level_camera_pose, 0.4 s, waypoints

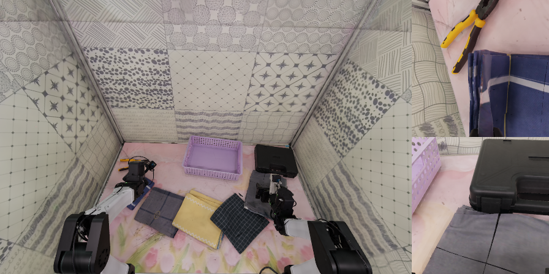R 338 800 437, 0 39 92, 100 2 -1, 92. L -337 775 458, -41 67 61, 64 69 -33, 9. Camera 888, 2 72 70, 100 -3 0
R584700359500539592600502499092 L416694364459567561564569467009

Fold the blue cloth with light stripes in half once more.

L425702358447555564553581475004
